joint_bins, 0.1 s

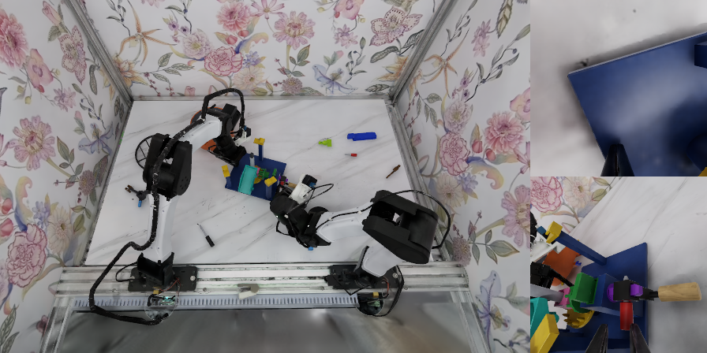R joints 61 90 27 28 45 71, 267 -61 80, 89 17 -42, -16 -75 -65, 18. L joints -23 131 103 -60 13 11, 403 100 23, -4 -22 -98, -55 -81 20, 0. Camera -159 4 903, 50 -1 -87, -1 -100 0

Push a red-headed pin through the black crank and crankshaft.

128 127 128 127 128 128 49 128 128 128 128 128 128 0
